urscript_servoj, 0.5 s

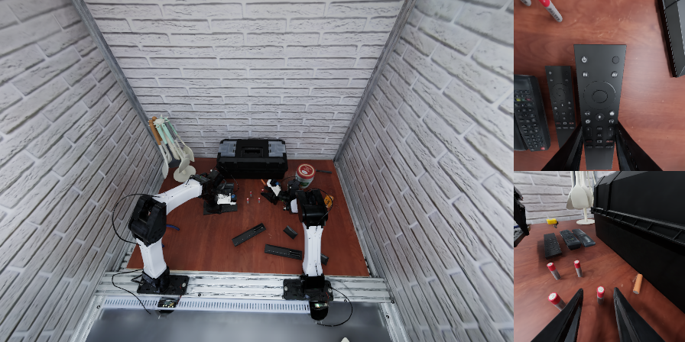R joints 6 131 60 47 -58 -20, 470 -123 43, 42 88 -23, 90 -43 0, 42. L joints -25 112 84 -56 8 56, 337 112 69, 3 -18 -98, -99 -13 0, 40. Camera -112 -102 932, 63 2 -77, 3 -100 -1
servoj([0.1039, 2.2819, 1.0545, 0.8161, -1.0059, -0.3499]) # right
rq_move(141) # right
servoj([-0.4323, 1.9490, 1.4582, -0.9770, 0.1468, 0.9767]) # left
rq_move(145) # left

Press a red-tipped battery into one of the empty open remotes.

servoj([0.1219, 2.3187, 1.0919, 0.8120, -0.9850, -0.3342]) # right
rq_move(142) # right
servoj([-0.4444, 2.0124, 1.4310, -0.9518, 0.0629, 0.9830]) # left
rq_move(174) # left
